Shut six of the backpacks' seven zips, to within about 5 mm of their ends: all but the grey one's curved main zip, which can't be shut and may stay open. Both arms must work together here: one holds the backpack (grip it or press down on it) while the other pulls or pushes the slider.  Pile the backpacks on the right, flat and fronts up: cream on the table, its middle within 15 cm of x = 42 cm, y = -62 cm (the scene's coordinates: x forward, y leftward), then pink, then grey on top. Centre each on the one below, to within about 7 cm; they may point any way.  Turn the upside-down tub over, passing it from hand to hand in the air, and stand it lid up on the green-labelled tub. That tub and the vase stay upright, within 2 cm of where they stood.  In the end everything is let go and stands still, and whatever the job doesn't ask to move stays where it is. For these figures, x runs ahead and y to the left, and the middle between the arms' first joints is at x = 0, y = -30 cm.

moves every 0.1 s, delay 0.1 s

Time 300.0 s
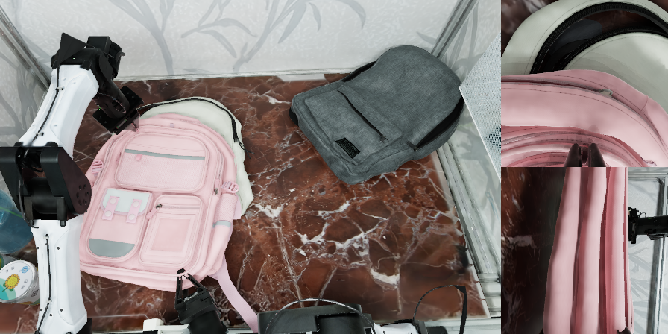C561 R465682286455510589498401510040 L424678378511598514569482570006

L524500506505521503500
L524500505505521503500
L525500504505521504500
L525500502504521504500
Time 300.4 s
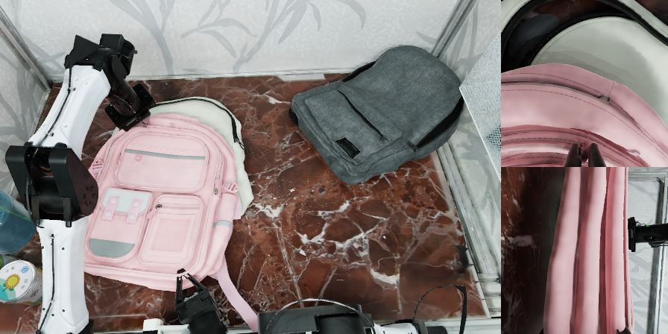C561 R465682286455510589498401510040 L431677381513598518579479557006

L525501501504521504500
L526501500504522504500
L528501499504523505500
L530500497504524505500
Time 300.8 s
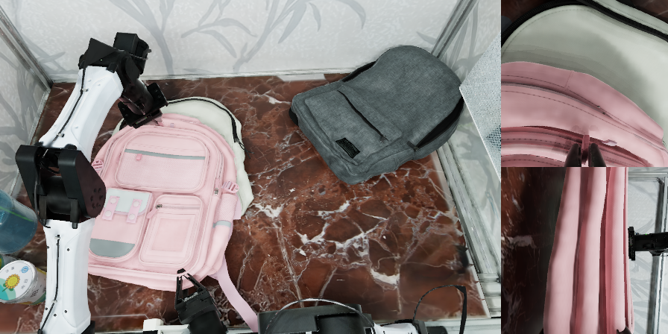C561 R465682286455510589498401510040 L439677383514597521588478541006

L530501496504525505500
L530501494503525505500
L527501493502523505500
L520501493502519505500
